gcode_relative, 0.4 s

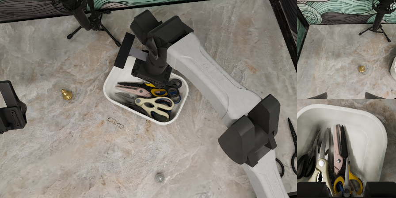R 416 -67 67, 5 23 -97, 91 -40 -5, 16. L 336 302 215, 74 1 -67, 0 -100 -1, 74. Camera 139 6 735, 33 -5 -94, -14 -99 0

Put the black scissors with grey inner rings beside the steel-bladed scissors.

T1 G91 G1 X-34.8 Y-28.7 Z26.3 A1.5 B-3.7 C-11.0 S0.0
